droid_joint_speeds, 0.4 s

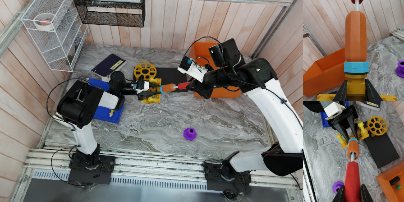R joints 38 79 100 -74 -12 -31, 233 -86 336, 34 53 -78, 92 -36 15, 23. L joints -19 102 39 69 68 20, 299 29 199, 4 -100 3, -90 -4 -43, 22. Camera -186 33 894, 52 3 -85, 7 -100 1

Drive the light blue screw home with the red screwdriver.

[0.00, 0.00, 0.01, -0.01, 0.00, 0.01, 0.80, 0.00, 0.00, 0.00, 0.00, 0.00, 0.00, 0.82]
